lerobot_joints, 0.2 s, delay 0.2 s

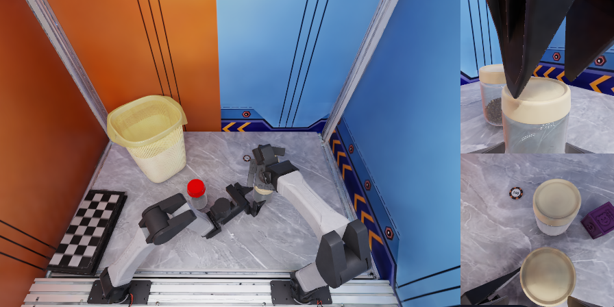R joints 23 86 72 -44 14 28, 328 -189 139, 57 -2 -82, -14 -99 -7, 73. L joints -55 137 66 75 -3 -1, 342 -182 43, 60 -80 6, -80 -60 1, 71. Camera -126 -67 881, 64 0 -77, 0 -100 0
{"right_j1.pos": 23.1, "right_j2.pos": 85.5, "right_j3.pos": 71.8, "right_j4.pos": -44.4, "right_j5.pos": 14.0, "right_j6.pos": 28.0, "right_grip.pos": 99, "left_j1.pos": -55.4, "left_j2.pos": 137.2, "left_j3.pos": 66.0, "left_j4.pos": 74.6, "left_j5.pos": -2.7, "left_j6.pos": -0.6, "left_grip.pos": 96}

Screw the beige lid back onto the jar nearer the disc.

{"right_j1.pos": 23.9, "right_j2.pos": 84.2, "right_j3.pos": 69.5, "right_j4.pos": -48.3, "right_j5.pos": 15.3, "right_j6.pos": 27.7, "right_grip.pos": 100, "left_j1.pos": -55.4, "left_j2.pos": 137.4, "left_j3.pos": 65.8, "left_j4.pos": 74.0, "left_j5.pos": -3.7, "left_j6.pos": -0.3, "left_grip.pos": 82}
